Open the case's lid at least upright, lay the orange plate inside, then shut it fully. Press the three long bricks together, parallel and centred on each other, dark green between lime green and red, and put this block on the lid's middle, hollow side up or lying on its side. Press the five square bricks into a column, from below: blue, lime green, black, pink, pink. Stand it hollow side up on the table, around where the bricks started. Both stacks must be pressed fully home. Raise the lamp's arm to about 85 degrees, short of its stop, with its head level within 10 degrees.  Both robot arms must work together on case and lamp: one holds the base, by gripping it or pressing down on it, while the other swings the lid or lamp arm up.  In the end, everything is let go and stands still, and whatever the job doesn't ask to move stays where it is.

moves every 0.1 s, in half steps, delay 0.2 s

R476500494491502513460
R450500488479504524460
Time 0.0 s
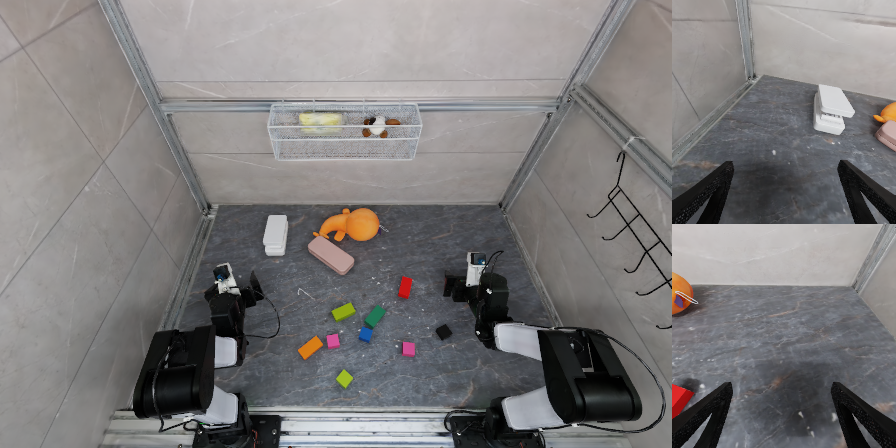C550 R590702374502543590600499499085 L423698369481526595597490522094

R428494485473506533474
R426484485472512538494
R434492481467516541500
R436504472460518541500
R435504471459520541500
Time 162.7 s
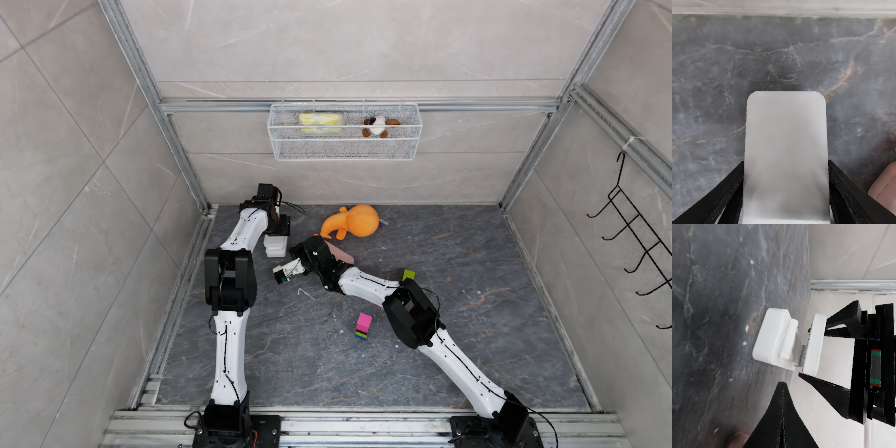C550 R456712404433538564473407526000 L444711422499590544600500502066

L511498493
L511498493
L511498493
L511498493
L509498496
L507498496
L505498497
L503498497
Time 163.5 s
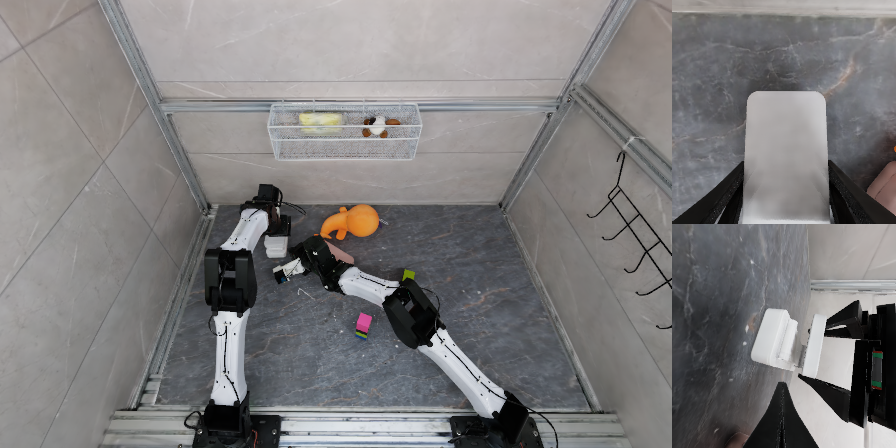C550 R456712404433538564473407526000 L444711422498590544600500503066

hold
hold
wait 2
R487504505
R474508512500498500500
R469508518
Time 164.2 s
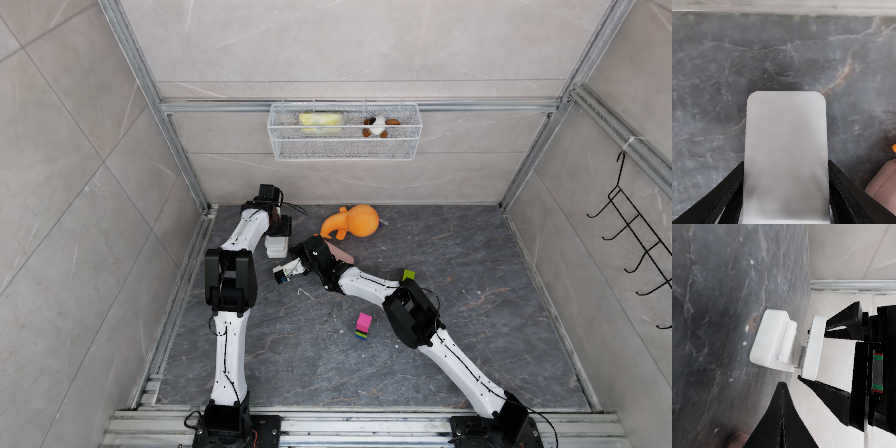C550 R456713404433538564473407526000 L445711422498590544600500503066

R475508514
R483506506
R488504501
R497524495494500491500
R502548489491500488500
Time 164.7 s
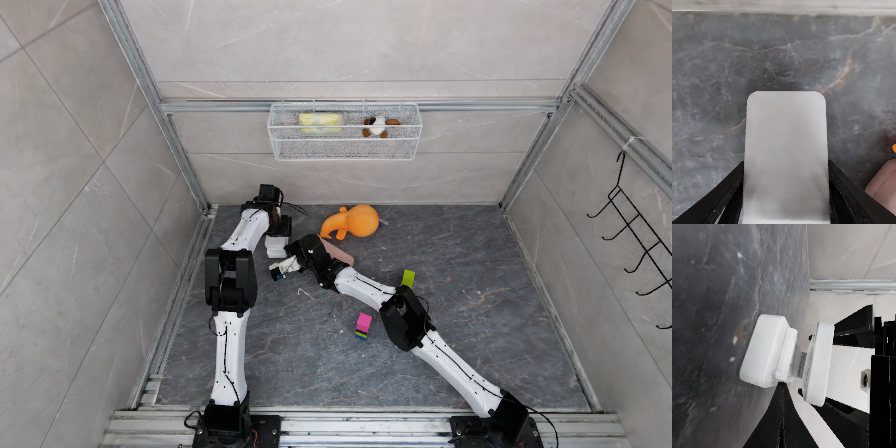C550 R452714408432536564474407525000 L445711422498590544600500502066

R506564484488498484500
R510574481486498483500
R513586476483498480500
R513588476483498480500
R517598475480498478500
R518606473478498477500
R520614471477498475500
R522618470475498473500
R523624468474498471500
R525630467474498471500
R527636467472498470500
R528640464472498468500
R528638464472500468500
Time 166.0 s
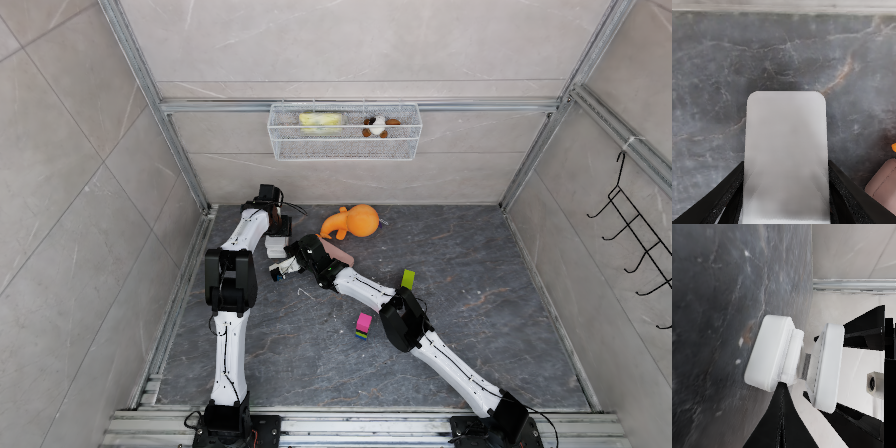C550 R452716408433537564474407526000 L445711421499590544600500502066

R527636467472500468500
R526638465472498468500
R526636465472498468500
R526636465472498470500
R526636465472498470500
R526636465472498470500
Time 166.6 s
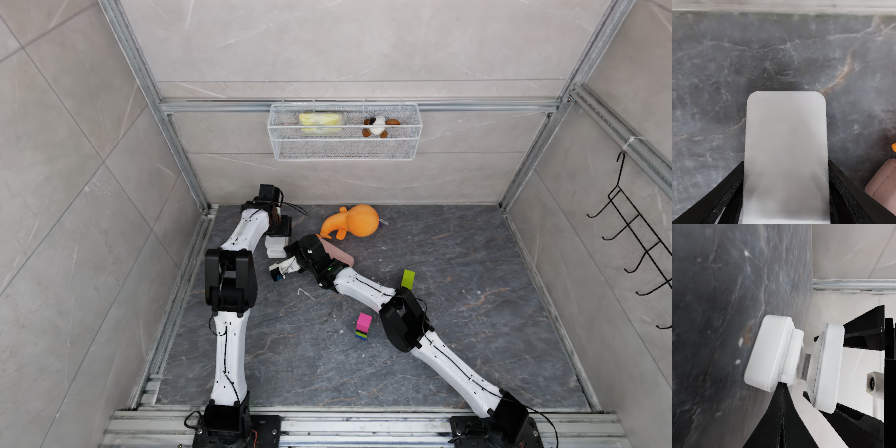C550 R452716408433537564474407526000 L445711421499590544600500502066

R526638465472498468500
R528638464472498468500 L499486504502500500490
R526638465472498468500 L500474508506500499490
R526636465472498468500 L500458510508500500490
R526636465472498468500 L500442510512500499490
R526636465472498468500 L501428504514500499490
R526638465472498468500 L500416498514500499490
R526638465472498470500 L500414490514500499490
R527636467472498470500 L501426485512500499490
R529638466472500468500 L500450492510500500490
R529638466472500468500 L502470500508498500490
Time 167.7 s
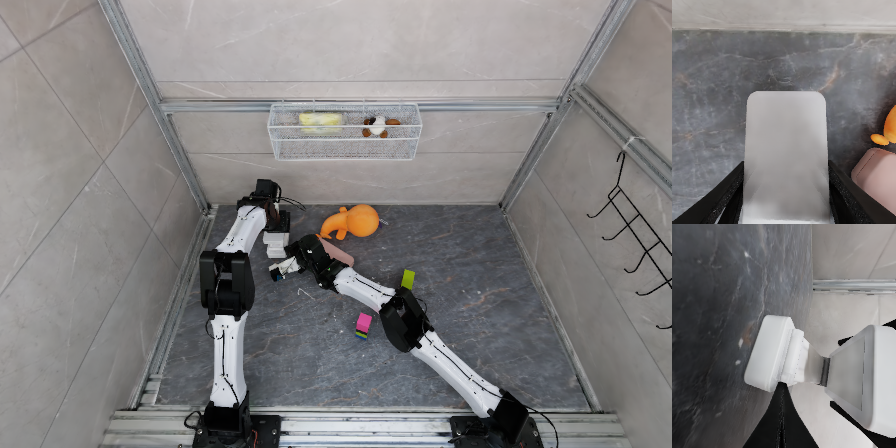C550 R452716408433537564473407526000 L445700419499588548600500502066

R529638466472500468500 L502484508506498501490
R527638467472498470500 L500488510506498501490
R526638465472498470500 L500488510506498501490
R526638465472498470500 L500488510506498501490
R529638466472498468500 L500488510506498501490
R529638466472498468500 L500488508506498501490
R529638466472498468500 L500488508506498499490
R529636466472498470500 L500488508506498499490
R529638466472500470500 L500490508
R529636466472500468500 L500490508
R529638466472500468500 L500490508
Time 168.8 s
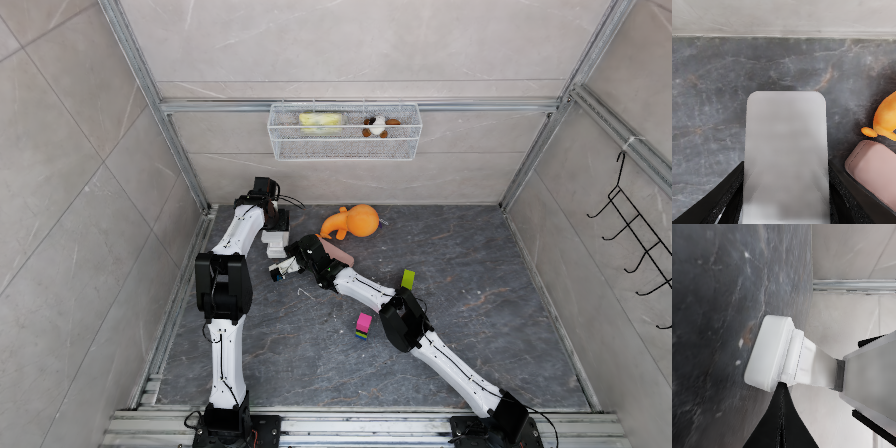C550 R452716408433537564474407526000 L445698418499588548600500501066

R528636464472498468500 L500490508
R528638464472498468500 L500490508
R528636464472498468500 L500490508
R528638464472498468500 L500490508
R528638464472498468500 L500490508
R528638464472498468500 L500490508
R528638464472498468500 L500490508
R528638464472498468500 L502492508
R528638464470498468500 L502492508
R528638464470498468500 L502492508
R529636466472498468500 L502492508
R529636466472500468500 L501492506
